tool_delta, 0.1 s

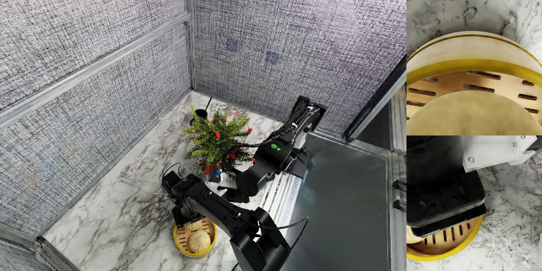R 60 644 299, -64 77 -2, -1 1 100, 38. L -44 764 255, 0 100 -1, 92 0 38, 67. Camera 864, 0 75 66, 100 0 0

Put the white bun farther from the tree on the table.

R500500500500500500501 L501499495500501500494
